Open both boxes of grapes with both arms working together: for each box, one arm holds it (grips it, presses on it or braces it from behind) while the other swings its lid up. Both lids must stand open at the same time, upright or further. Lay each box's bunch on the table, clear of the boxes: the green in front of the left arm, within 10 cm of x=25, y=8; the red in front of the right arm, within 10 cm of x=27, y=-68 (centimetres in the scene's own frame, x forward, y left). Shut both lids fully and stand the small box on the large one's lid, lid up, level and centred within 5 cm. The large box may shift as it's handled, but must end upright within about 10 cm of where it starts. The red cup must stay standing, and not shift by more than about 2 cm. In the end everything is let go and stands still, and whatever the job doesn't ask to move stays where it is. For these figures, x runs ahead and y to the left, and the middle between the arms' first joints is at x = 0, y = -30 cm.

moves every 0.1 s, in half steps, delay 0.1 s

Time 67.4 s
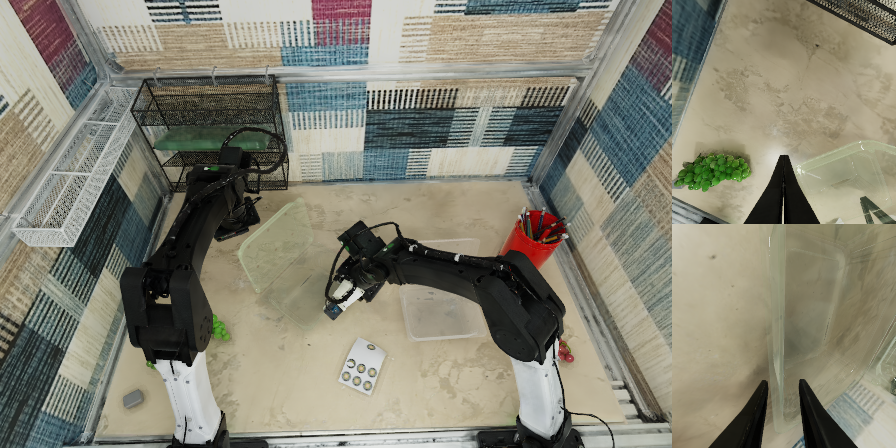C551 R503704369462589526429454554031 L441673388483594529589502546000

R509512494498502496492 L556482459510502503500
R509512494498502496492 L566462451516502502500
R506510495498502496492 L571456445520500502500
R504506498498502499492 L572462441522496503500
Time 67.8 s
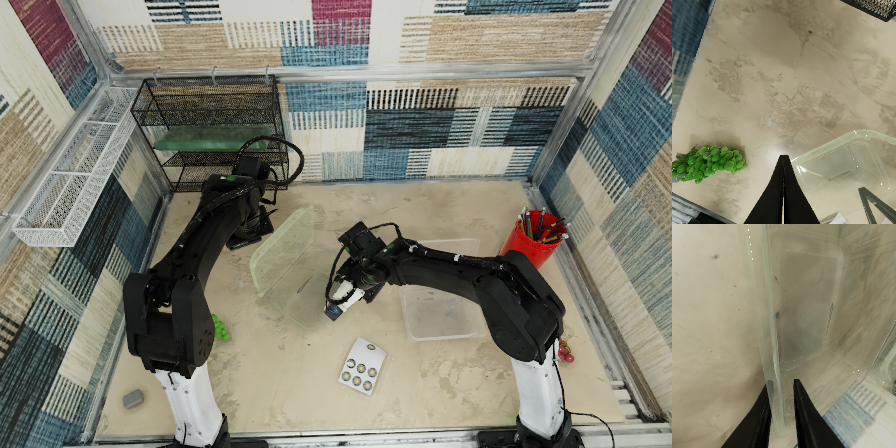C551 R503705369463589526429455554020 L449673382482593531590503543000

R503504500498502499492 L570476439521496505500
R503502500498502499493 L569488441521494505500
R503502500500502500494 L561500448521492505500
R503500500500500500495 L555504451521492505500
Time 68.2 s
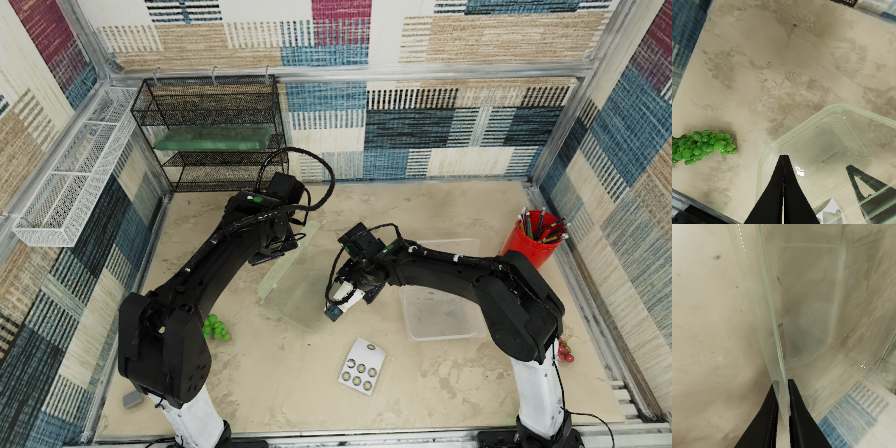C551 R503705368463589526429455554007 L464672371479590538591504542000

R503500500500500500511 L542506461519492504500
R503500500500500500512 L532504469519492501500
R503500500500500500523 L517498483517492500500
R502498501500500500515 L507492490514494498500
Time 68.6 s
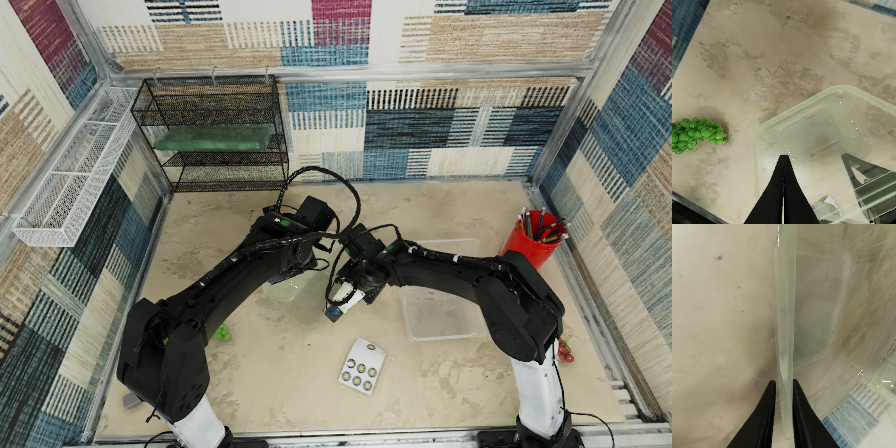C551 R504706368463590525429456555020 L470675366476587542590504543000

R506482499500500500508 L503490492511494498500
R512466494 L503490490510496500500
R533442477 L505494486510498500500
R554416462 L505496486507500500500
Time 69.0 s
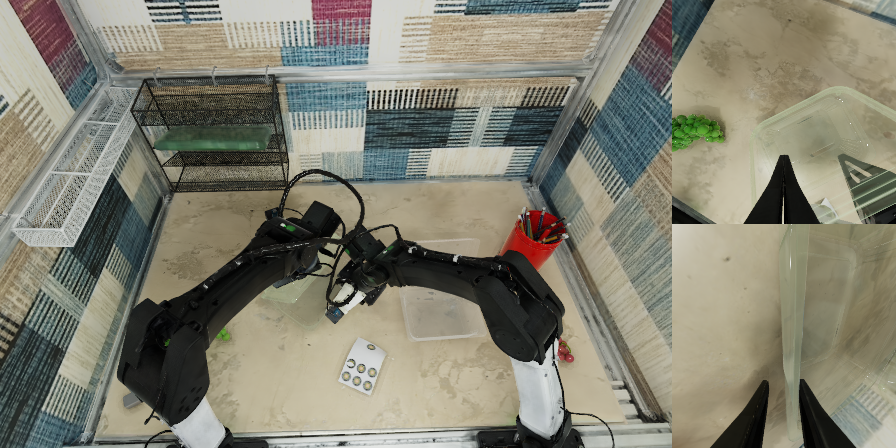C551 R505706367465590524428458555031 L472675365475586544589503545000

R578380450512510514500 L510500483510500500500
R590356446523520523500 L515504479510500500500
R608364444530534534500 L525516471512500501500
R610374453537542541500 L529522469513500502500
